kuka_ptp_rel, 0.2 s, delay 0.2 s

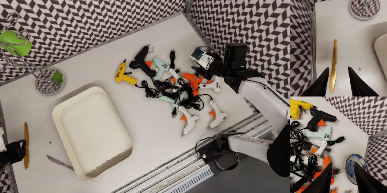R joints -20 78 45 -11 -23 -50, 369 -366 126, 75 14 -65, 47 -80 37, 51. L joints 30 99 65 -25 20 32, 388 462 87, 58 -5 -81, -13 -99 -4, 44. Camera 146 5 750, 28 -14 -95, -45 -90 0

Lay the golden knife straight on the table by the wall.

R: PTP_REL {A1 -0.72, A2 1.81, A3 2.93, A4 -4.20, A5 1.41, A6 -4.97}
R: GRIP(46.0)
L: PTP_REL {A1 0.88, A2 3.59, A3 4.30, A4 -3.86, A5 -1.52, A6 2.47}
L: GRIP(44.4)
